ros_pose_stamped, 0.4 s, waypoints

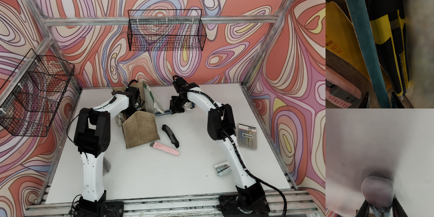R 517 -41 18, 17 37 -92, -97 -10 -22, 30. L 400 134 48, 1 -30 -95, 7 -95 30, 28. Camera -110 46 827, 62 -3 -78, -5 -100 0
right_pose: {position: {x: 0.5174, y: -0.0412, z: 0.0181}, orientation: {x: -0.738, y: 0.643, z: 0.057, w: 0.198}}
right_gripper: {position: 0.0302}
left_pose: {position: {x: 0.4003, y: 0.1345, z: 0.0479}, orientation: {x: 0.988, y: 0.036, z: -0.001, w: 0.151}}
left_gripper: {position: 0.0278}

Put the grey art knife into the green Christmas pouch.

right_pose: {position: {x: 0.5030, y: -0.0803, z: 0.0618}, orientation: {x: -0.785, y: 0.589, z: 0.042, w: 0.189}}
right_gripper: {position: 0.0194}
left_pose: {position: {x: 0.4103, y: 0.1250, z: 0.1099}, orientation: {x: 0.985, y: -0.002, z: 0.019, w: 0.171}}
left_gripper: {position: 0.0288}
